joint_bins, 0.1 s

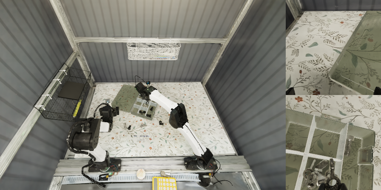R joints 40 150 144 -61 36 40, 504 -3 99, 62 -25 -75, -18 -97 17, 18. L joints -2 93 25 43 -13 0, 399 326 81, 89 19 -42, 16 -98 -9, 94. Camera -129 71 877, 63 -1 -77, -2 -100 0

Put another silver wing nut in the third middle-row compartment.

128 128 128 128 128 128 0 128 128 128 128 128 128 255
